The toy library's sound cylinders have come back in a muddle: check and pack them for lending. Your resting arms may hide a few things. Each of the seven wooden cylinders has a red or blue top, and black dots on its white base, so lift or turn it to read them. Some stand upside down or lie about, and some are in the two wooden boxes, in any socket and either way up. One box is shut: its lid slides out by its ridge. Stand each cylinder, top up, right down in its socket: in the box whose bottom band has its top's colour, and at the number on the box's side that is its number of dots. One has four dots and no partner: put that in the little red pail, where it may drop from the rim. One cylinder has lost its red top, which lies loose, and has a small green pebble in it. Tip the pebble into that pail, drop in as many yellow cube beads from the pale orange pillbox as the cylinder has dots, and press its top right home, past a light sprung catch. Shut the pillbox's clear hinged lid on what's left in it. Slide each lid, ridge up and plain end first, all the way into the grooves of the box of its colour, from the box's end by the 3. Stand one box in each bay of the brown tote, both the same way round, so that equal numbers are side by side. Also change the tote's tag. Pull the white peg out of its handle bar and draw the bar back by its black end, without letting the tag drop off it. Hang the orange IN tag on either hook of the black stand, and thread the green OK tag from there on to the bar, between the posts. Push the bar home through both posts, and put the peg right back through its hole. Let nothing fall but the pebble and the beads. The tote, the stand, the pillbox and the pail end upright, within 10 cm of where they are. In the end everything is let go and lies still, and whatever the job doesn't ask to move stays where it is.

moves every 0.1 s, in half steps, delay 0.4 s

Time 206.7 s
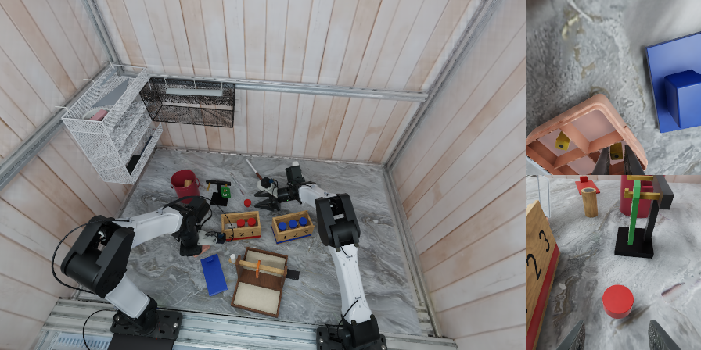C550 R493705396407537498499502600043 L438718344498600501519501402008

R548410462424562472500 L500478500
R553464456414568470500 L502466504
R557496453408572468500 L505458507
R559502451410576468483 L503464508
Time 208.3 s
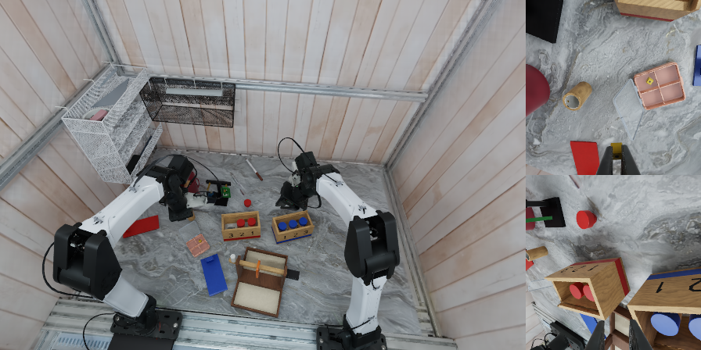C550 R521687370450586511580551468019 L431685368500599514537513408008

R564500446473592455500 L498534520
R562512443476588452500 L504494522508502497493
R562524441480584448500 L504486520510502497493
R551514454487560459500 L504488516510502497493
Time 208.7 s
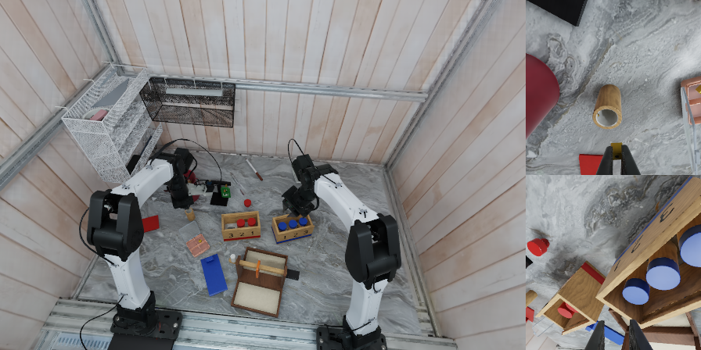C550 R527688362469595508562526426019 L426703377496600496544498410008

R541500471497538470500 L504490514508500497493
R535490486502520480500 L503490510506500497493
R529488489502512484500 L503490506
R525488487502506486500 L503490506
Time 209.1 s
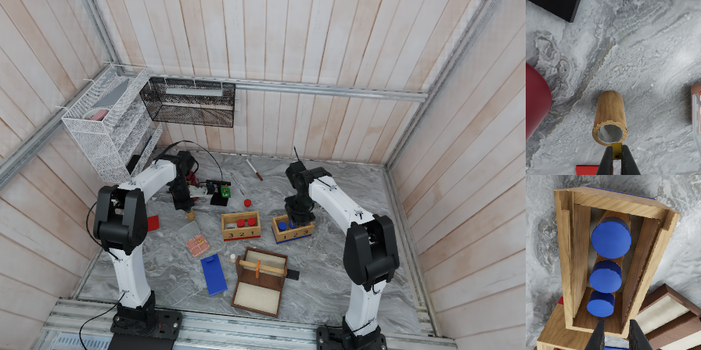C550 R531692353490599501533505406019 L426704378496600497544499410008

R525488487501504488500 L502492504
R519488490501502490500 L502492502
R513486492503500494500 L504494500
R508490497 L504496500
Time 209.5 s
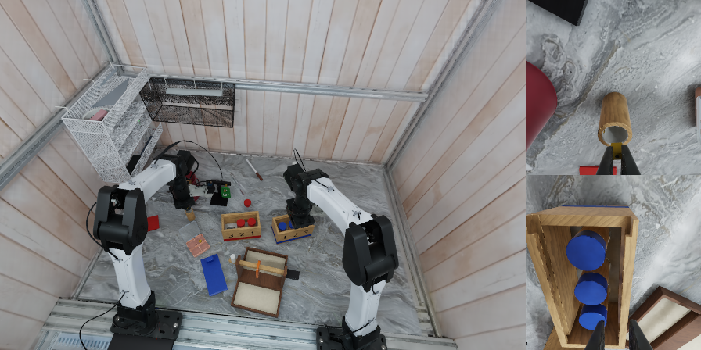C550 R533692353494600502525503403019 L426703379496600499543500410008

R502494498 L502498500
L502500498
R496504500
R496504500
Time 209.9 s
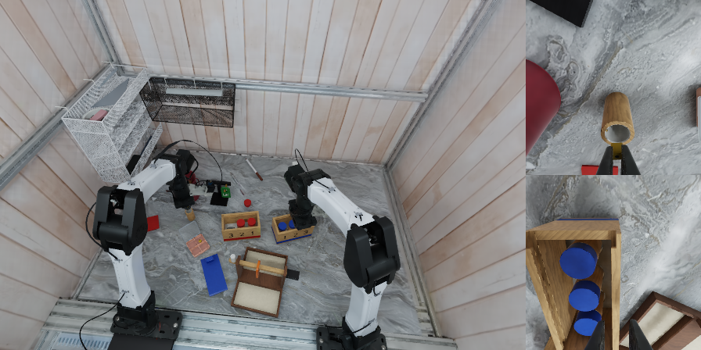C550 R535690352498600503523503403019 L426703379497600500543501410008

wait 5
R494514503 L500506500
R491526505 L500514500
R491538505 L500520498
R491542507 L500526496
R493546507 L499526492
